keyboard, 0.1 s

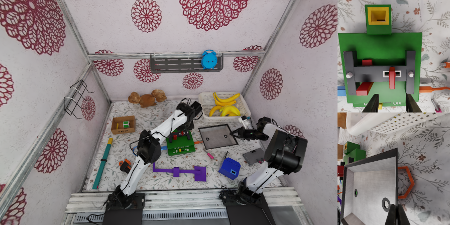R 401 791 477, -65 64 41, 74 67 11, 2. L 79 746 490, -3 97 26, 99 -1 15, 36. Camera 881, -1 77 64, 100 2 0

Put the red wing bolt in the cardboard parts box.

R> x2 L> a1 f7 x1
